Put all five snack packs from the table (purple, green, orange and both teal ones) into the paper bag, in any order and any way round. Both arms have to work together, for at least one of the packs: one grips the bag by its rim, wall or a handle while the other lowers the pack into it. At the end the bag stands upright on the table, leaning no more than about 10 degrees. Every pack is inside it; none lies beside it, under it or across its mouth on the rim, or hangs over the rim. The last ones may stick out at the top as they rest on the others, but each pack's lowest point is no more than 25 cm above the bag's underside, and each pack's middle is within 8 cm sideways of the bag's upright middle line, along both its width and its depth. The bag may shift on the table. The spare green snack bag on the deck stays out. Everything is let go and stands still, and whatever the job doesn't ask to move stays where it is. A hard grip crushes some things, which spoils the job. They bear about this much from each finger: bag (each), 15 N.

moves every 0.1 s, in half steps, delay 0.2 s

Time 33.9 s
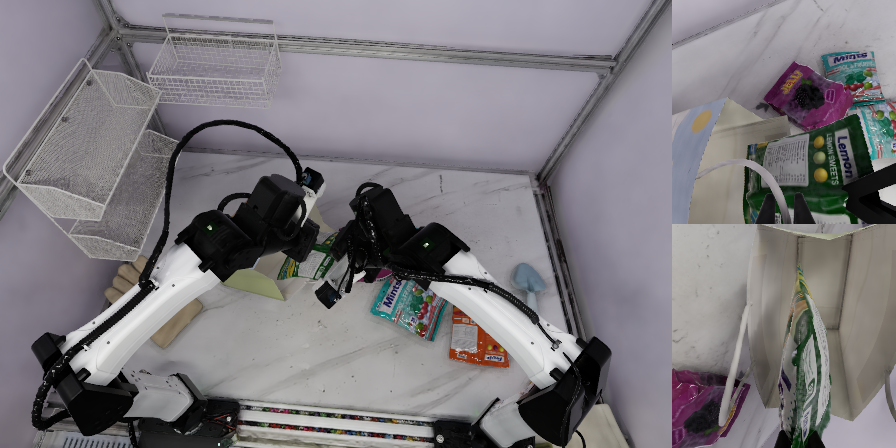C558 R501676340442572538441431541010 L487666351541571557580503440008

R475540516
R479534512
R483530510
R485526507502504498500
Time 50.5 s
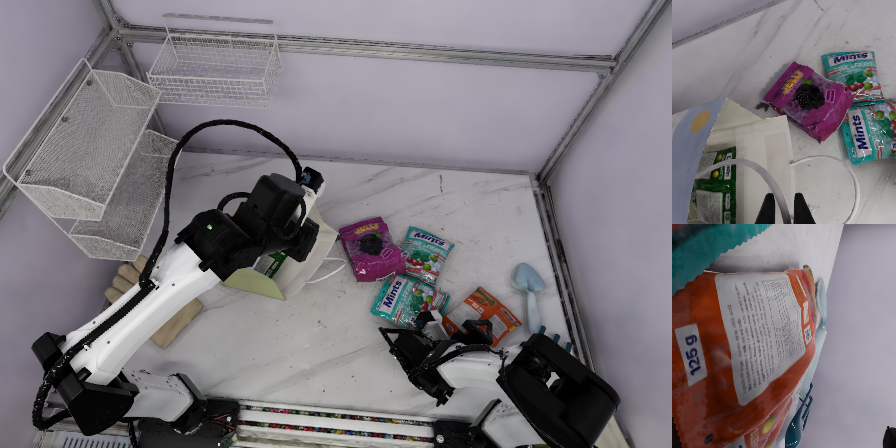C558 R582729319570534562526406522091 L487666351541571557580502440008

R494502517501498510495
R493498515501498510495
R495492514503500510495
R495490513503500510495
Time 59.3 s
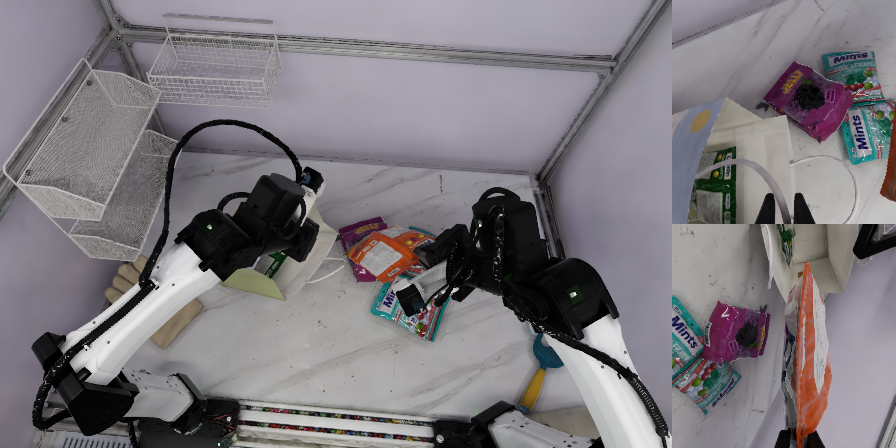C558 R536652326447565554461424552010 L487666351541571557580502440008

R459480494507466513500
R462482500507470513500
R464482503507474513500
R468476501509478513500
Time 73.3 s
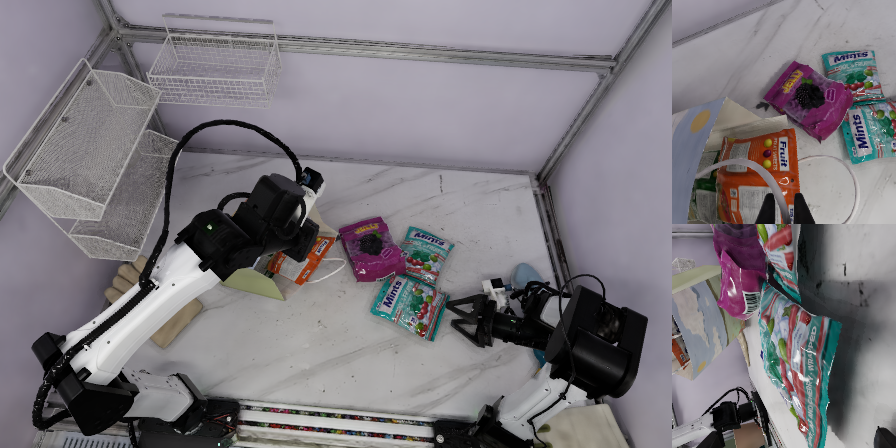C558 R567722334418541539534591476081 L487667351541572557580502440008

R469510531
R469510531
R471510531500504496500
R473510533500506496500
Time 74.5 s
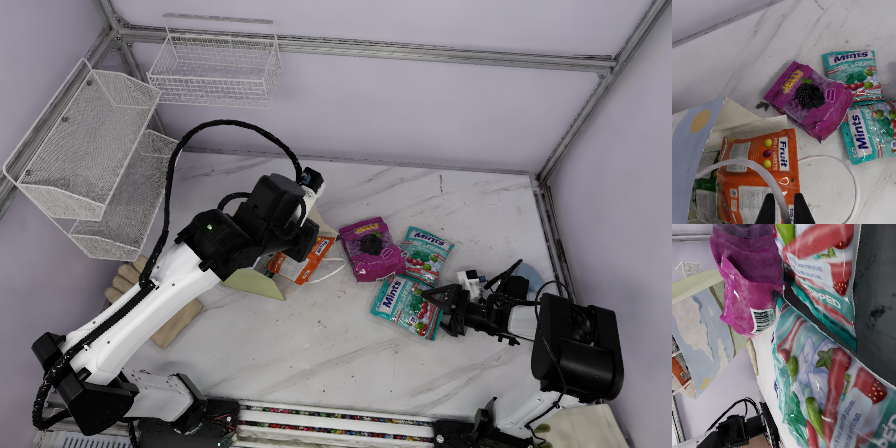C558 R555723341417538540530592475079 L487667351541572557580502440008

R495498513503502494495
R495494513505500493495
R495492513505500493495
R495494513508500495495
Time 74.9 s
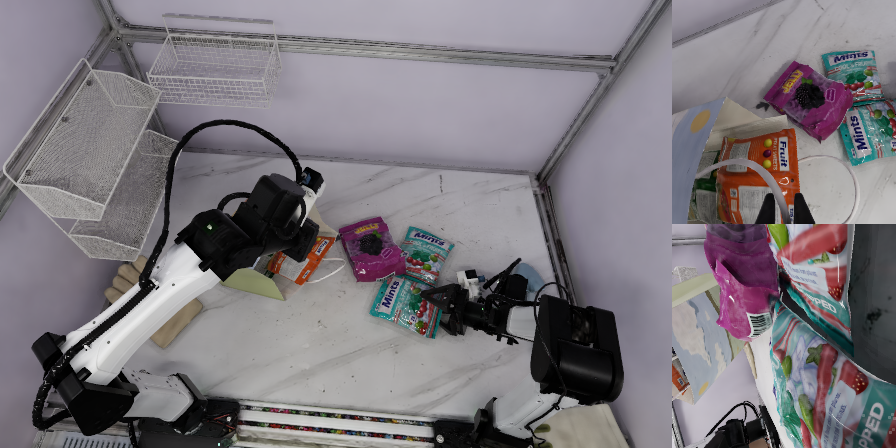C558 R555723341418540540531591473072 L487667351541572557580502440008

R497496512506500495495
R497500512506500495495
R497500510506500495495
R499500510506500495495
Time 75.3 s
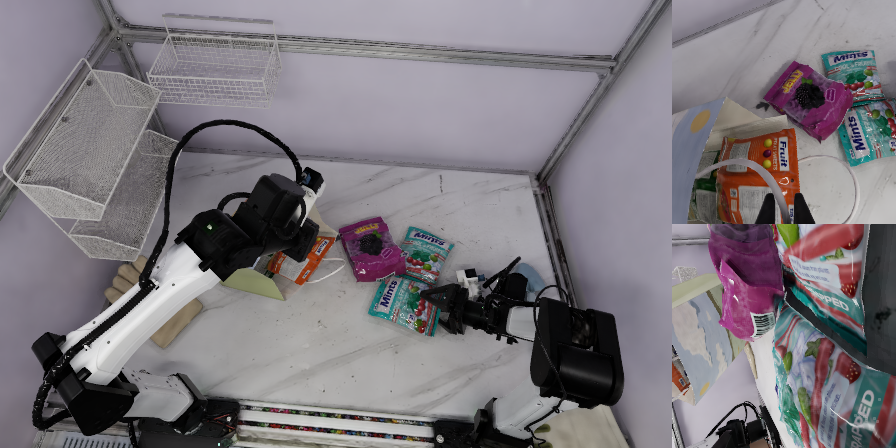C558 R554722341418540540531591473065 L487667351541572557580502440007

R499500510506500495495
R501498508506500495495
R501498506504500498495
R500498504504500500495
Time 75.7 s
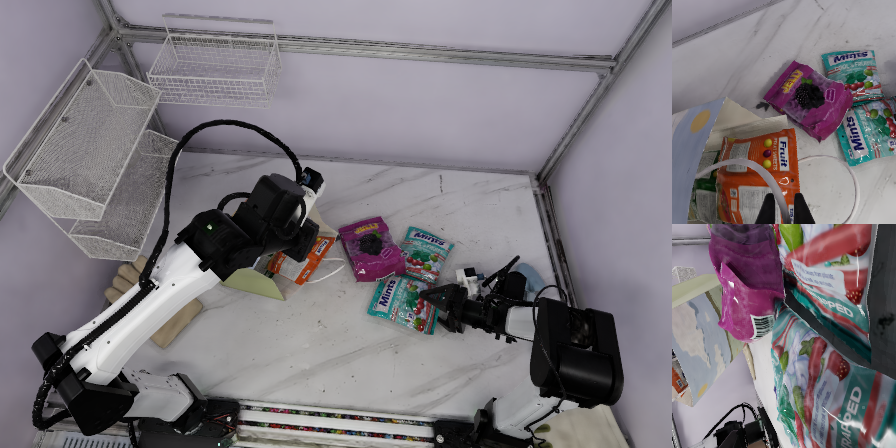C558 R554722342418541541533591474059 L487667351541572557580502440007

R500498502502500500495
R500498502502500500495
R500500498500500500495
R500500498500500500495
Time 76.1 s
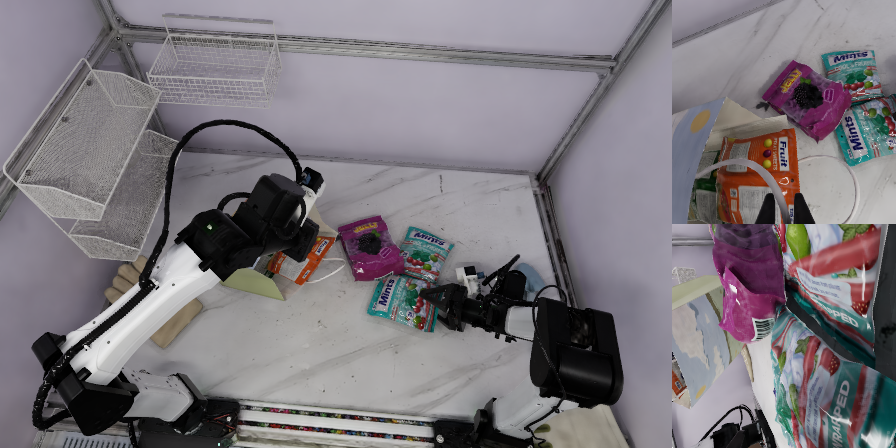C558 R554722342419541542533591476053 L487667351541572557580502440007

R500500498500500500495
R500500498500500500495
R500500498500500500495
R500500500500500500495
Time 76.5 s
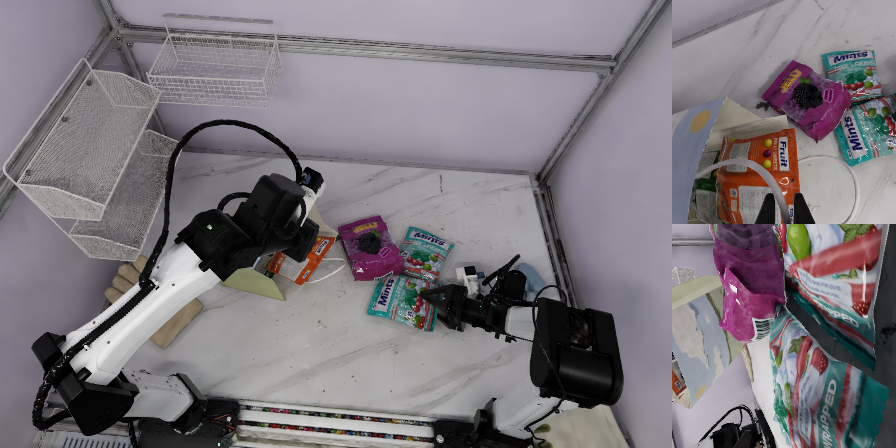C558 R554722342419541542533591476046 L487667351541572557580502440007

R500500500500500500495
R500500500500500500495
hold
hold
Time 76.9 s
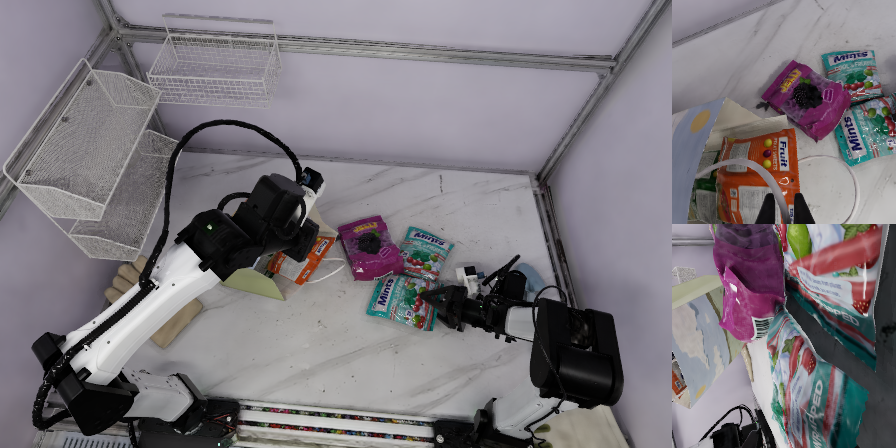C558 R554722342419541542533591476039 L487667351541572557580502440007

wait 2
R500500500500500500495
R500500500500500500495
R500500500500500500495
R500500500500500500495
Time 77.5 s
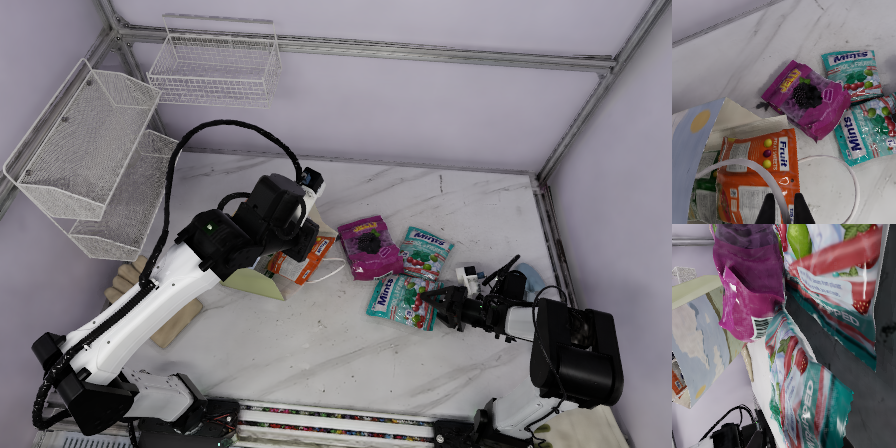C558 R554722342419541542533591476033 L487667351541572557580502440007

R500500500500500500495
R500500500500500500495
R500500500500500500495
R500500500500500500495
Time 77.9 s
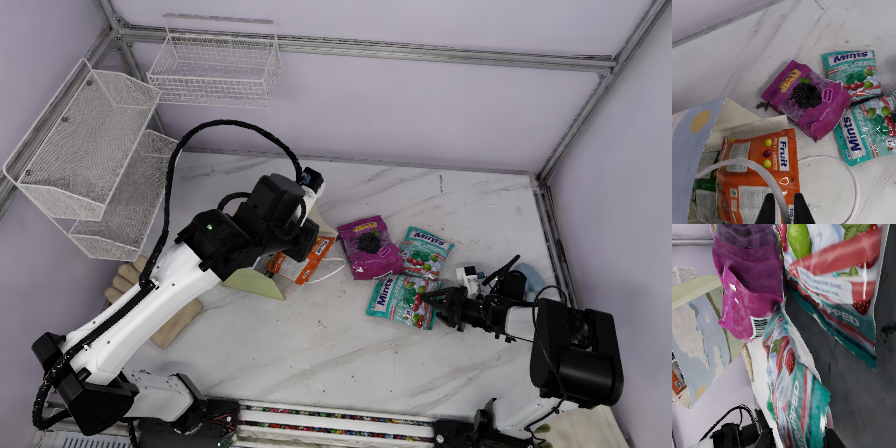C558 R554722342419541542533591476028 L487667351541572557580502440007

R500500500500500500495
R500500500498500500495
R500502500498500500495
R500502498498500500495
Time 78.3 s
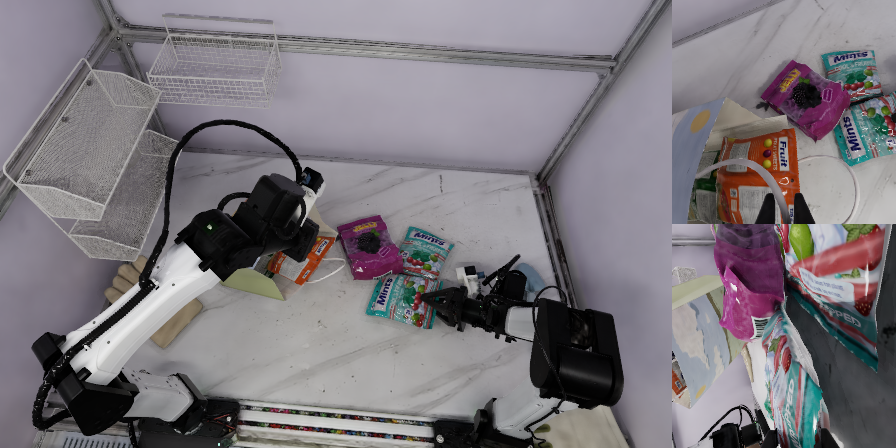C558 R554722342419541542534591476022 L487667351541572557580502440007

R500502498498500500495
R500502498498500500495
R500502498498500500495
R500502498498500500495
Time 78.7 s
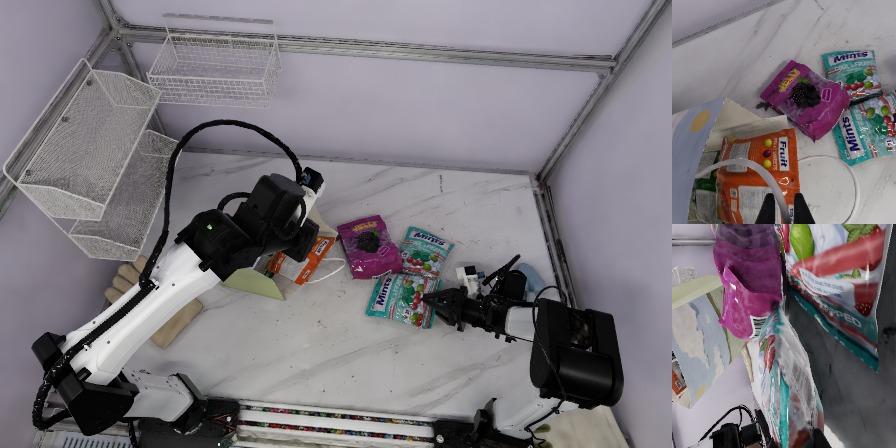C558 R554722342419541542534591476014 L487667351541572557580502440007

R500502500498500500495
R500500500500500500495
hold
hold
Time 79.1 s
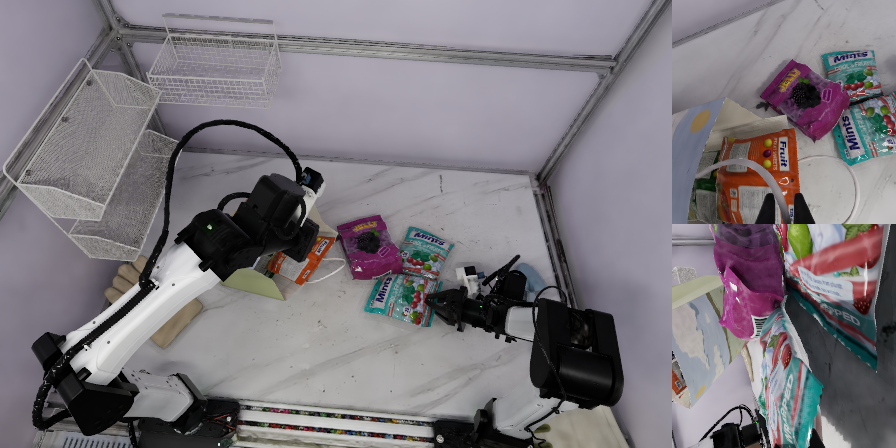C558 R554722342419541542533591476010 L487667351541572557580502440007

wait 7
R492460483502498500500
R485422465
R476384458506494499500
R468370457506492501500
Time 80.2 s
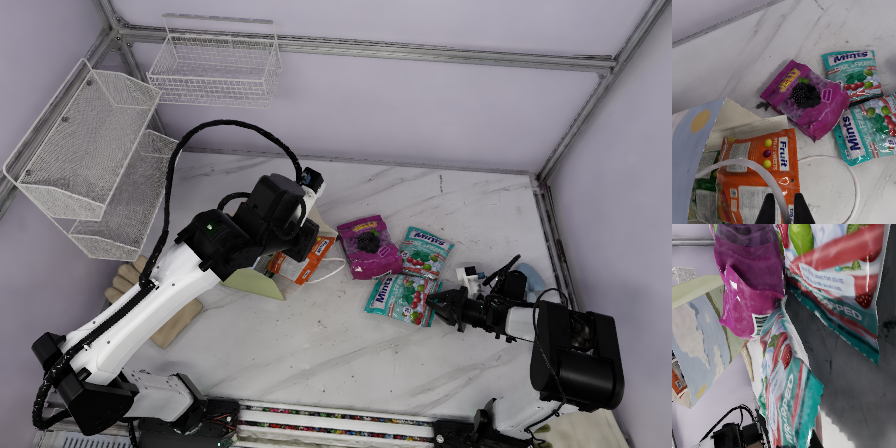C558 R554720341419542542534591476009 L487667351541572557580502440007

R462376459494494503500
R463376467486496503500
R463372473476502502500
R464372477468506499500
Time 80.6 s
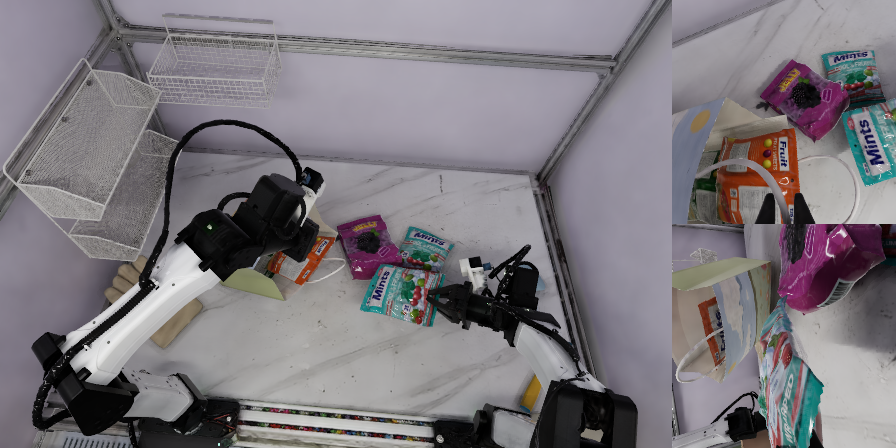C558 R549699335419541542537591484009 L487667351541572557580502440007

R464374479457512496500
R466378481453516494500
R466384485455516490500
R465390487459516486500
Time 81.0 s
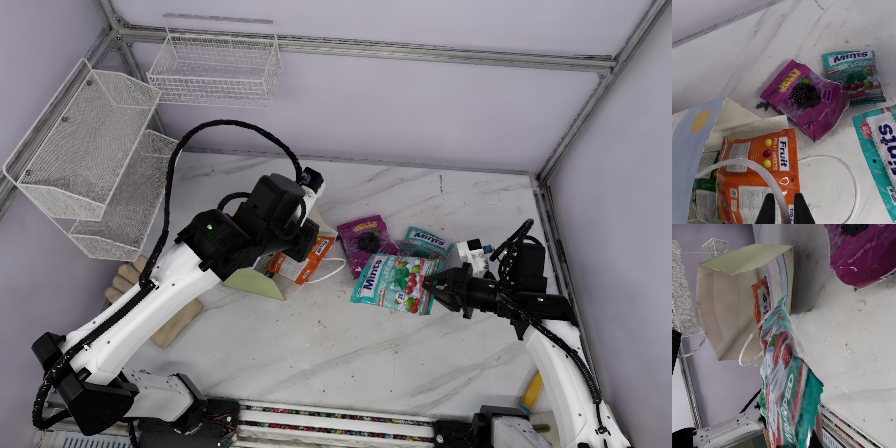C558 R542677333420546537540588475009 L487667351541572557580502440007

R457402494468512483500
R452410500476510480500
R459442508484508483500
R469470517493510487500
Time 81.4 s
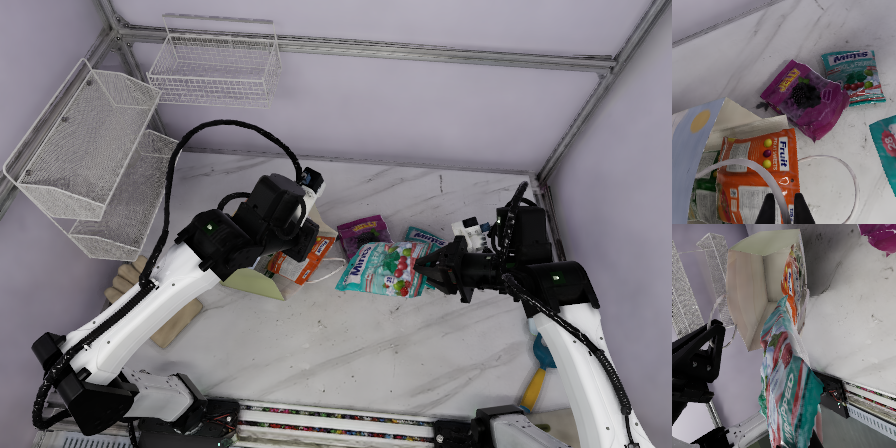C558 R533656331424557531546581463009 L487667351541572557580502440007

R480492520495510490500
R482494522499508492500
R482482526506506495500
R484476526508504499500
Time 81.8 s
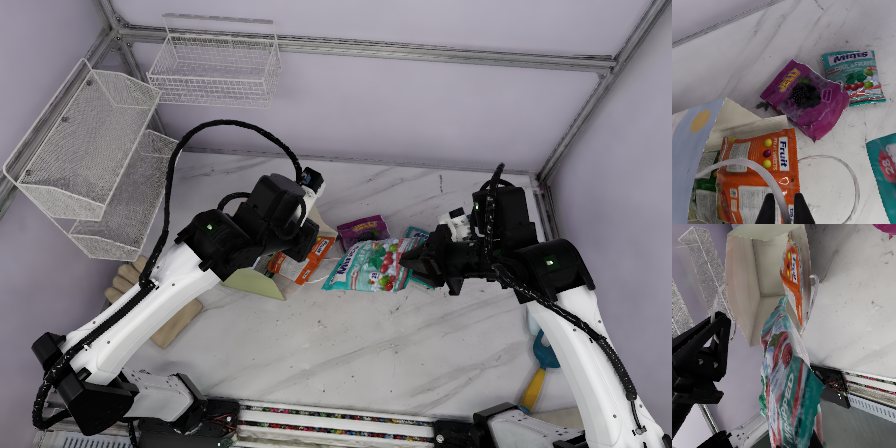C558 R527652331429565528552575458009 L487667351541572557580502440007

R484474524510504501500
R482474524510502501500
R480474524510502501500
R484476524510502501500
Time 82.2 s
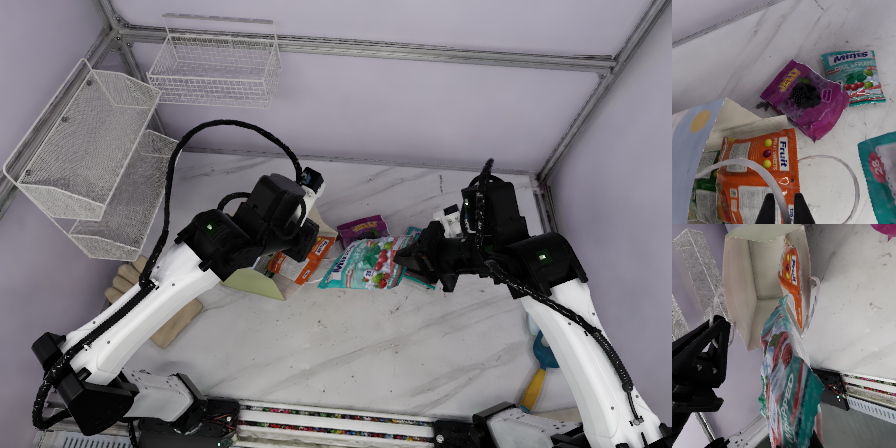C558 R524652332431567528554573458009 L487667351541572557580502440007

R490478523508502503500
R494480521508504503500
R494480521508502503500
R494480519508502503500
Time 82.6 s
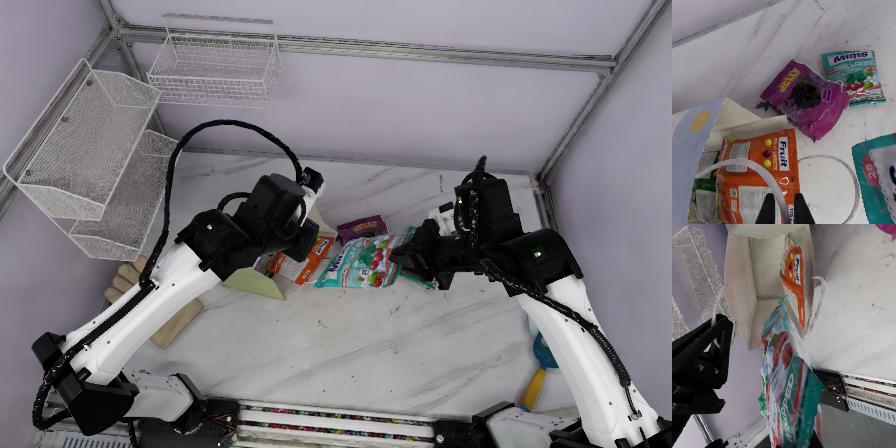C558 R523651332432568528555573458009 L487667351541572557580502440007

R494480519508502503500
R494482517508502503500
R495486513506502503500
R495490511506500503500
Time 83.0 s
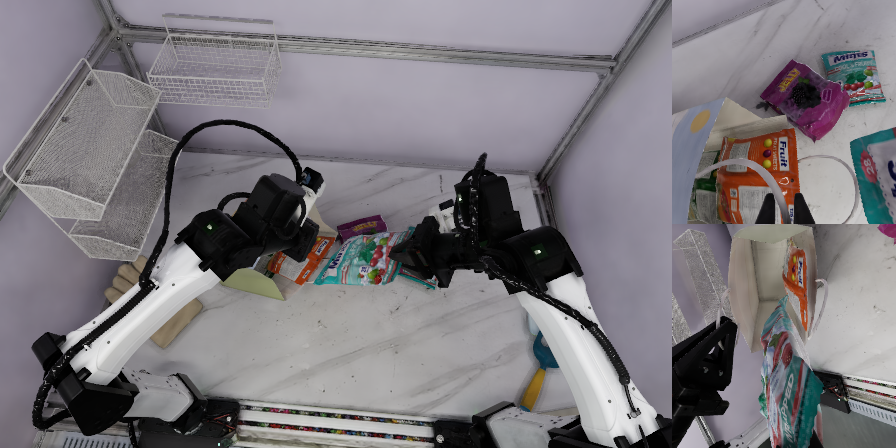C558 R523650333432567529554573459009 L487667351541572557580502440007

R497494506
R498496504
hold
hold
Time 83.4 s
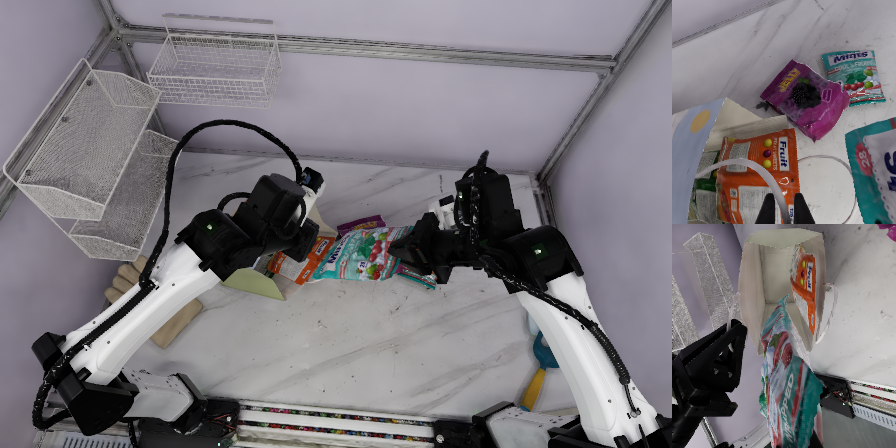C558 R522649335431565531553575461009 L487667351541572557580502440007

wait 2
R478518506506506497500
R455538512514512495500
R457540512514514495500
R460540526512516497500
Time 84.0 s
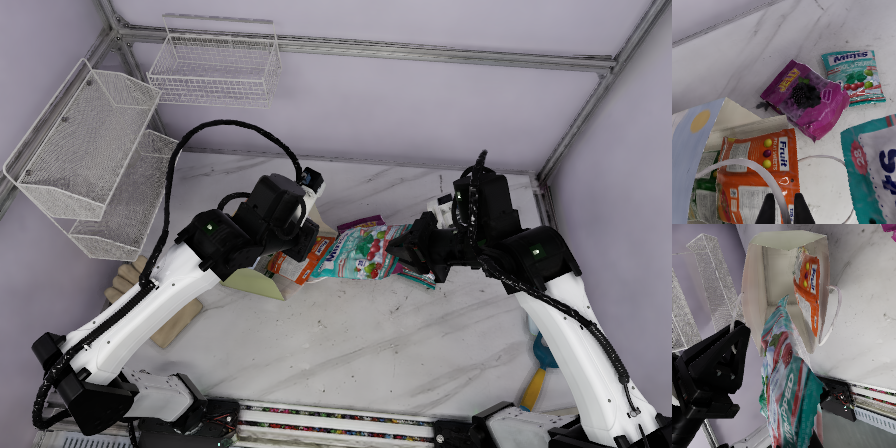C558 R518651335431565532554575463009 L487667351541572557580502440007

R462528544514518499500
R464526544514516501500
R454540544508510499500
R452554551504510500500
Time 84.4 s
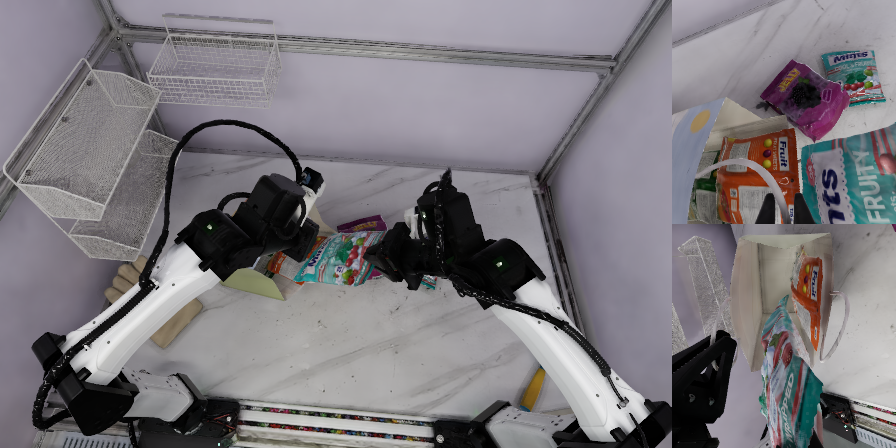C558 R511657337434565537555576464009 L487667351541572557580502440007

R460548546502508500500
R456552542502508500500
R454550542504506500500
R463538534504506502500
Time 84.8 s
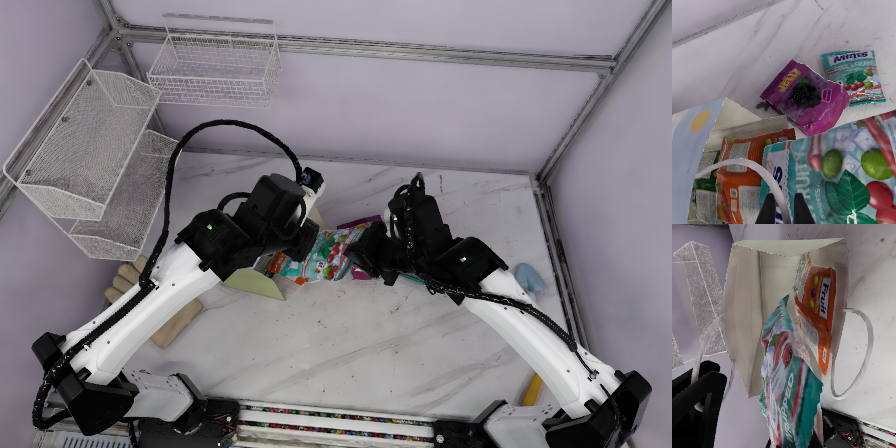C558 R503665343435566538555575463009 L487667351541572557580502440007

R463544536504506500500
R463544534502506500500
R469536529
R472536527
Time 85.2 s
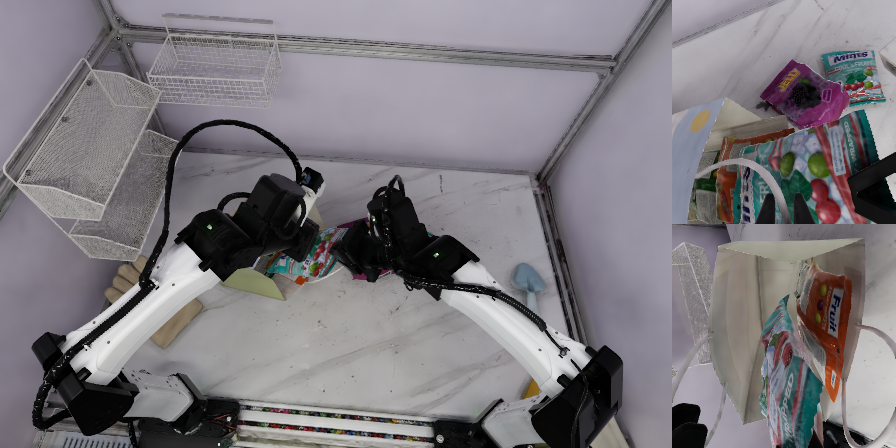C558 R496671347435565539554576464009 L487667351541572557580502440007

R476530524504506500500
R476526522504504502500
R482522518
R485522515
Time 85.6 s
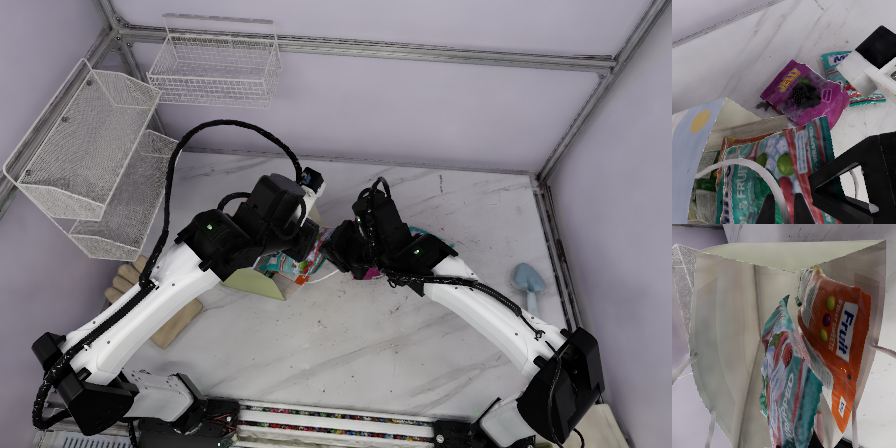C558 R492675350435565539554576463009 L487667351541572557580502440007

R489520513
R487522513
R489522511
R489522511
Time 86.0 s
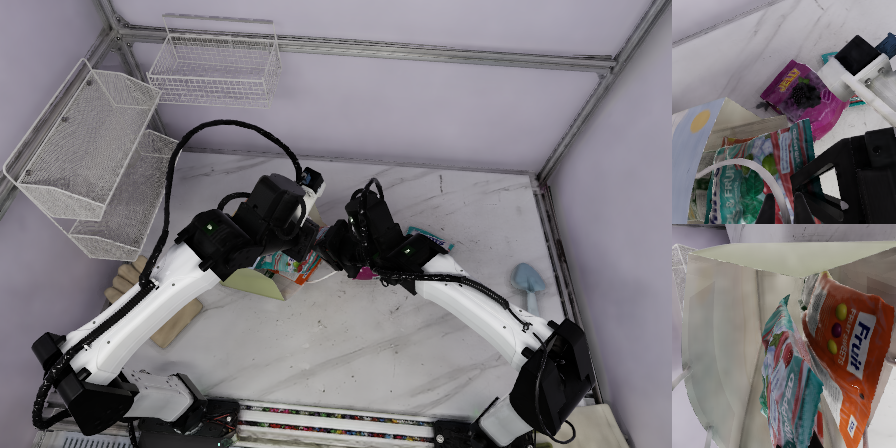C558 R489678352434564539554576464009 L487667351541572557580502440007

R489518513
R491514511
R495510509502504498519
R499504506502504498519
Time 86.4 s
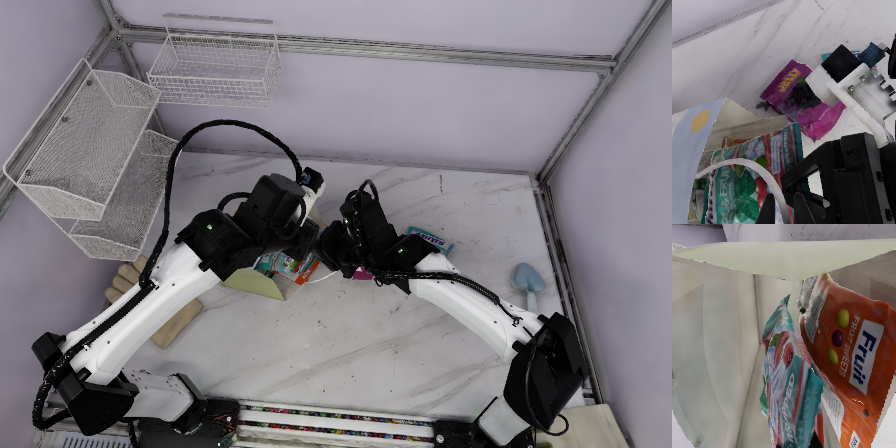C558 R488680353435565539554576464009 L487667351541572557580502440007

R501504506502504498513
R504508504
R504512502500506496500
R506512501498504496500
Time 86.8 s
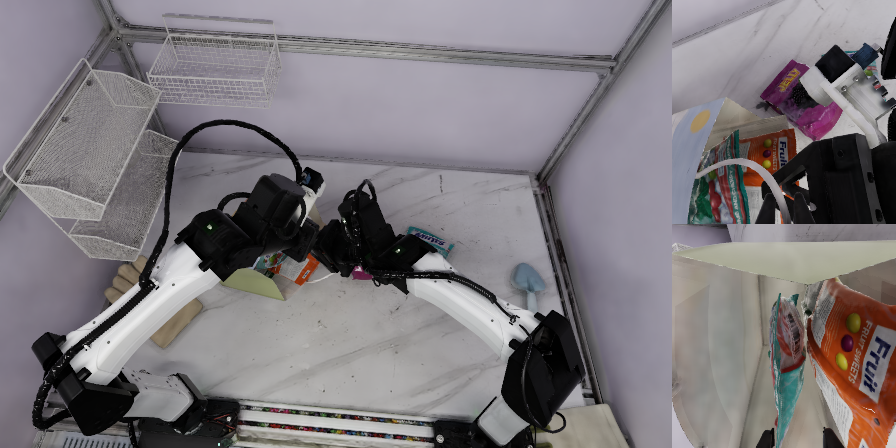C558 R487680354434563540553577465027 L487667351541572557580502440007

R504512500
R506512499
R504512500
R504512498
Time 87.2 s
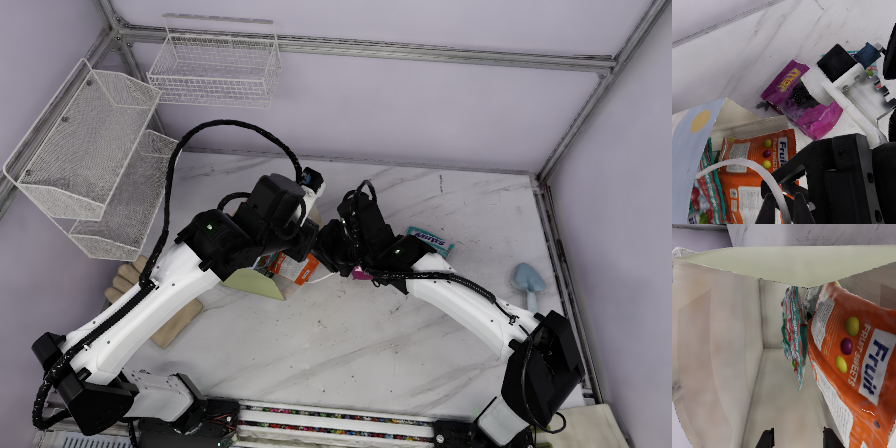C558 R487680354435563541553577464027 L487667351541572557580502440007

R504510498
R504510498
R504510498
R504510498
R502508498
R502506500
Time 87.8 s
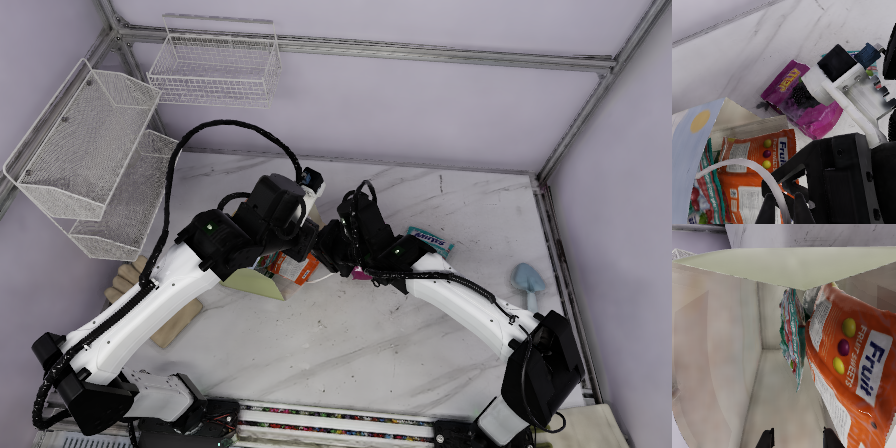C558 R487680354435564541553577464027 L487667351541572557580502440007

R502506500
R502504500
hold
hold
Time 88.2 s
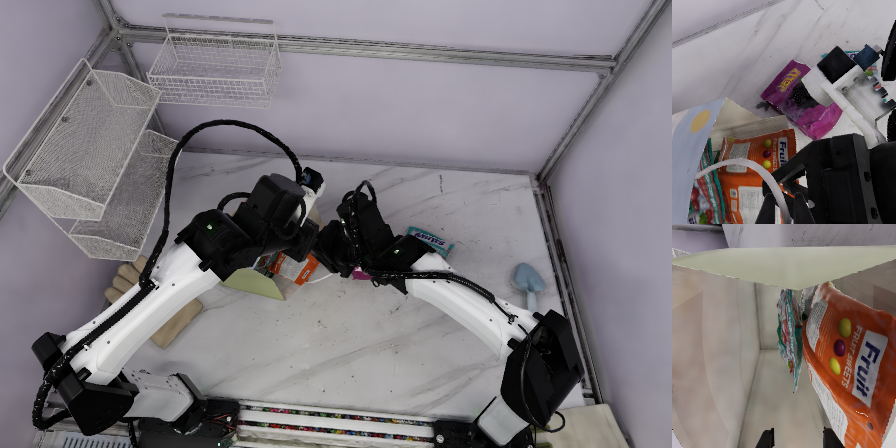C558 R487681354435565541553576464027 L487667351541572557580502440007

hold
R519482486
R538462474
R560438458
R578410449
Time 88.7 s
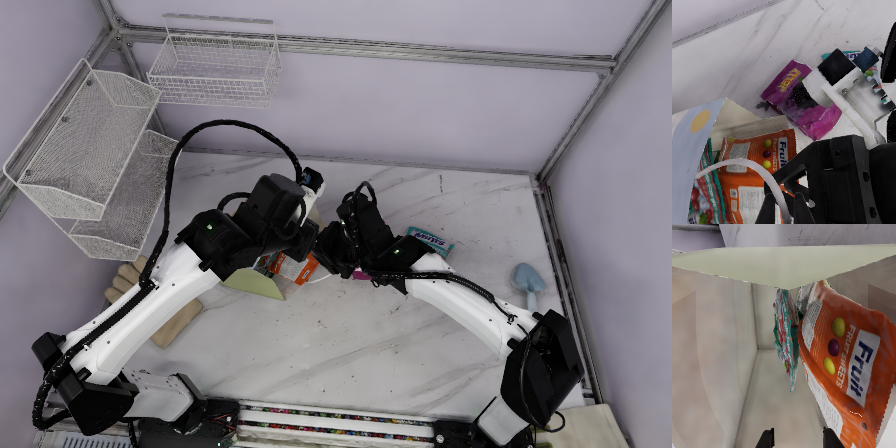C558 R488682353436566540554575462027 L487667351541572557580503440007

R584406450506502503500
R582420454506504501500
R565450464
R563486484502514498500
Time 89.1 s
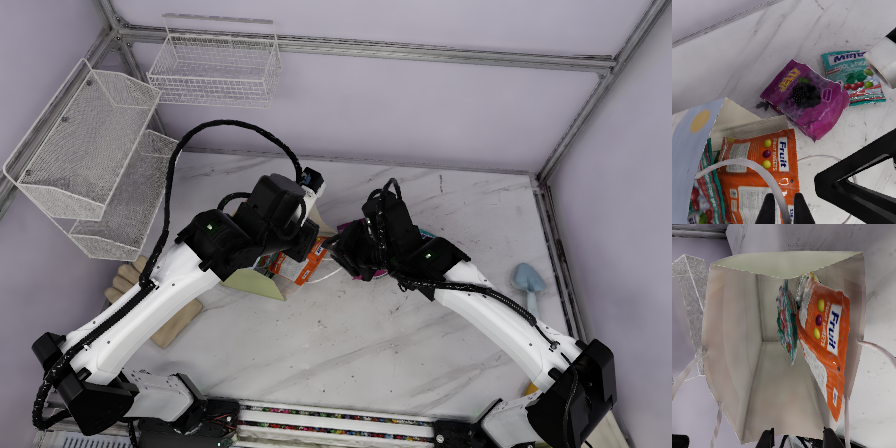C558 R500669347436564543552577462027 L487667351541572557580503440007

R566510500504524500500
R566532518508536501511
R564530536514544505511
R542504538519536508506
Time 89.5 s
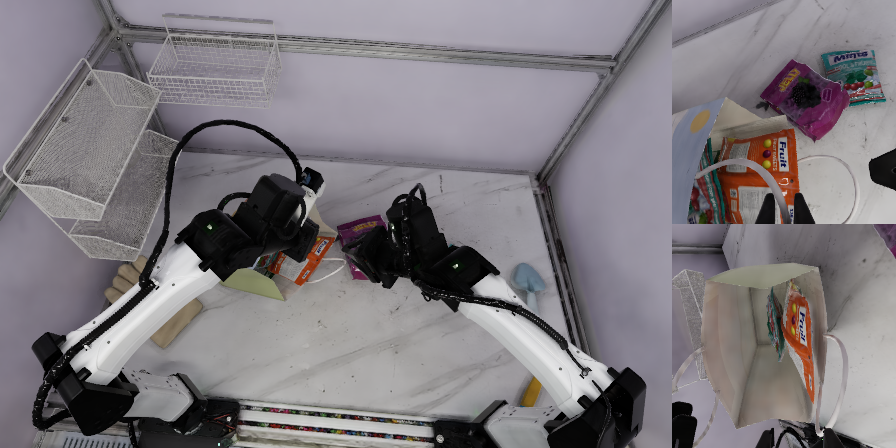C558 R509672345441567545551574457029 L487667351541572557580503440007

R538502545523538512510
R540502546527542514509
R536496539525536514505
R538500539527540514513
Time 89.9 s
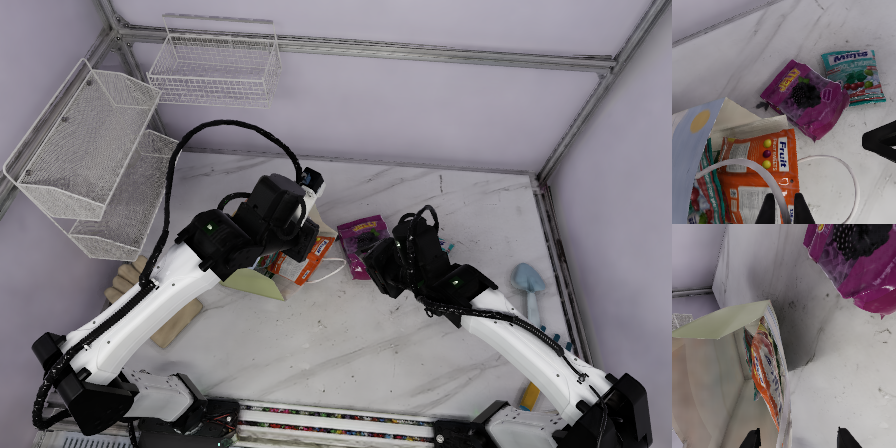C558 R516683348451567555545574450044 L487667351541572557580503440007

R538502539532544515513
R531496531529538513507
R535500527527540514515
R532500525532544517514
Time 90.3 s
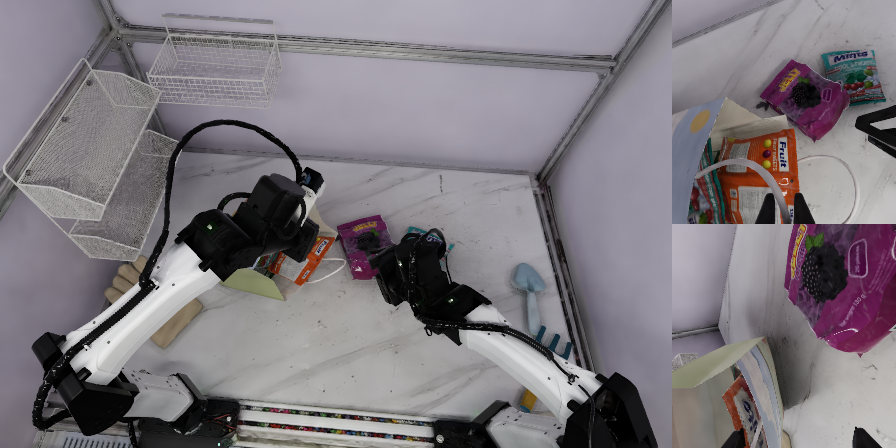C558 R524694351464564568534577446059 L487667351541572557580503440007

R526494520528536516508
R534500515525540514509
R540498518528546516509
R553516511525552514505
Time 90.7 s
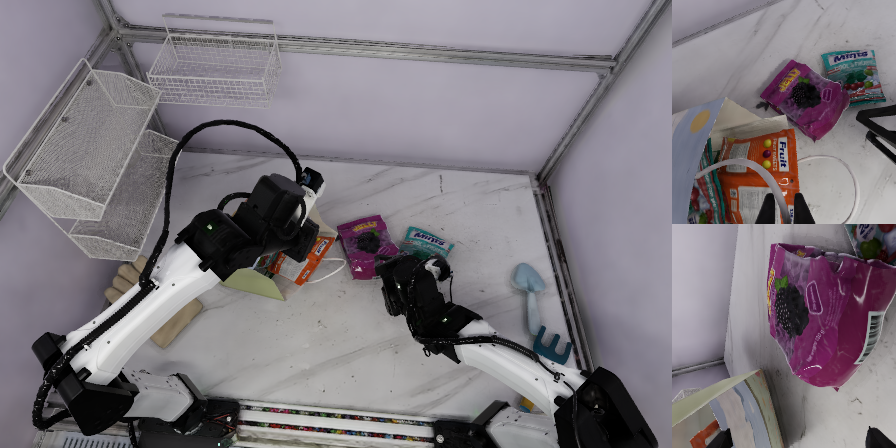C558 R529700351473559576525581447074 L487667351541572557580503440007

R567528506521556514500
R569520508523554514500
R561508508526548516500
R551502509525542514500
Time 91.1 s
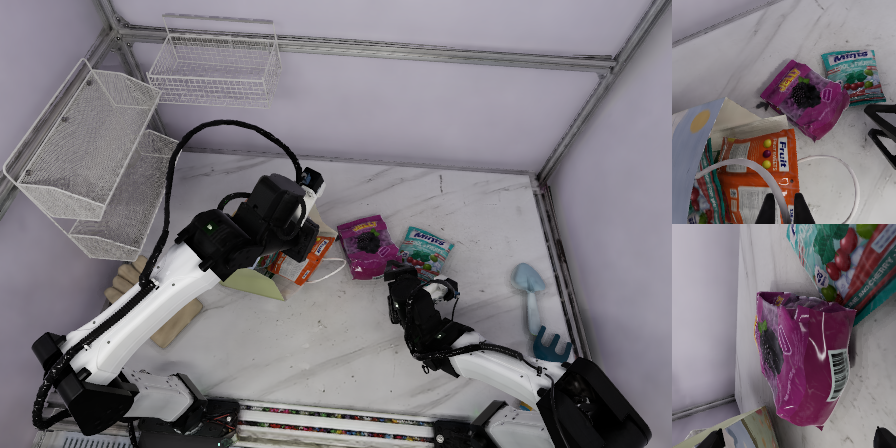C558 R537708350490554584512584448081 L487667351541572557580503440007

R531486509521530512500
R523484512519522510500
R519488510517518510500
R521500506515516507500
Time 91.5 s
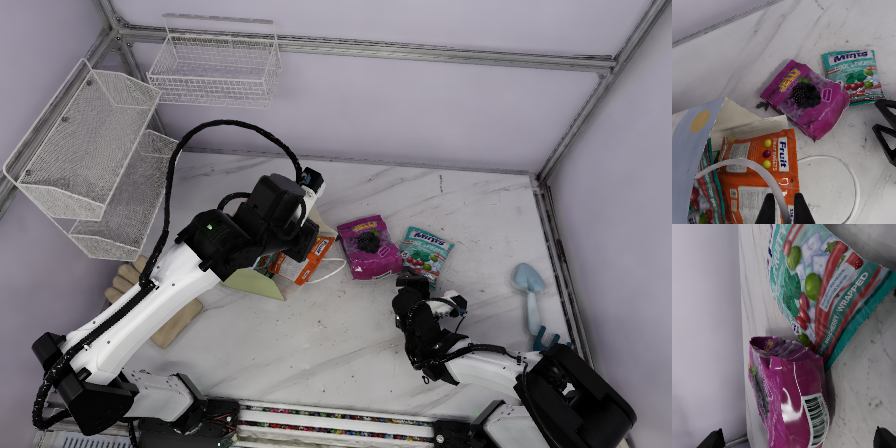C558 R545713349504548588501588452081 L487667351541572557580503440007

R523504506511514505500
R519496508513514505500
R517492508513512507500
R517494506511512505500
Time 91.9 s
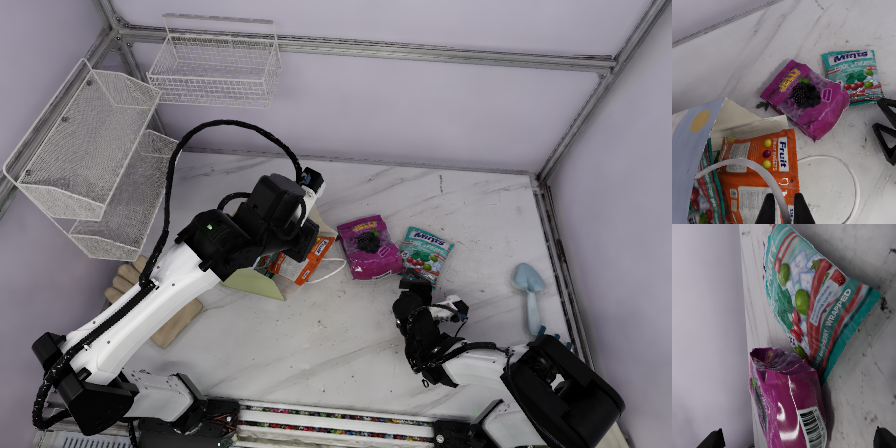C558 R547716349507546589497589454081 L487667351541572557580503440007

R519496506511512505500
R517494506508512503500
R515490507508510503500
R511486507508508503500
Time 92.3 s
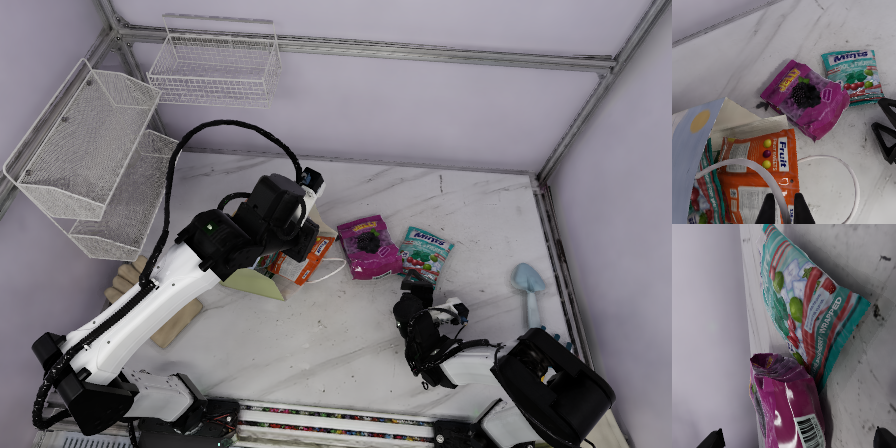C558 R549718349509544589495590456081 L487667351541572557580503440007

R511486505506506503500
R511490505506506501500
R510490503504506502500
R506490503504506502500
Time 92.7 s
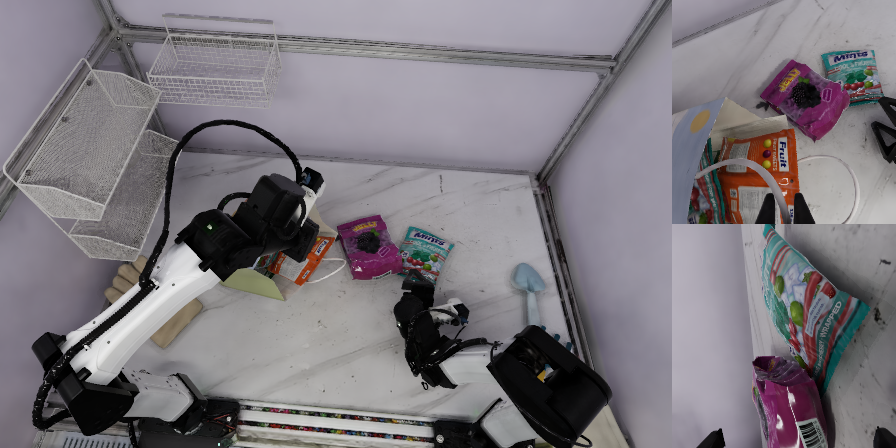C558 R549717349510543590493590458081 L487667351541572557580503440007

R504492504
R502494502
R500494502
R498494502
